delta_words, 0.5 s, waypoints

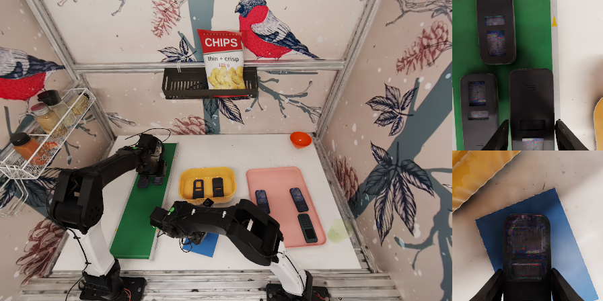R -109 801 335, 20 91 36, 81 5 -59, 46. L -309 767 577, 1 92 39, 100 0 -4, 46. Camera 847, -1 74 68, 100 1 0

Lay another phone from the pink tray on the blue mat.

R right 2 down 21 near 4 tipnear 1 tipright 3 close 11 L left 1 down 21 near 3 tipnear 2 ccw 1 close 10
